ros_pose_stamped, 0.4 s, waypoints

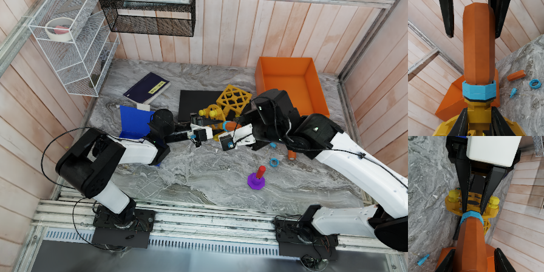R 227 -48 282, 51 51 -69, 62 34 71, 40. L 266 7 218, 25 -97 3, -72 -20 -67, 22. Camera -186 33 894, 52 3 -85, 7 -100 1
right_pose: {position: {x: 0.2274, y: -0.0482, z: 0.2816}, orientation: {x: 0.435, y: 0.810, z: 0.375, w: 0.115}}
right_gripper: {position: 0.0405}
left_pose: {position: {x: 0.2663, y: 0.0070, z: 0.2178}, orientation: {x: 0.361, y: -0.597, z: 0.685, w: 0.207}}
left_gripper: {position: 0.0220}

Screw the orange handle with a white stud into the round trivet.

right_pose: {position: {x: 0.2274, y: -0.0469, z: 0.2745}, orientation: {x: 0.441, y: 0.813, z: 0.365, w: 0.109}}
right_gripper: {position: 0.0312}
left_pose: {position: {x: 0.2664, y: 0.0069, z: 0.2180}, orientation: {x: 0.361, y: -0.597, z: 0.685, w: 0.207}}
left_gripper: {position: 0.0000}
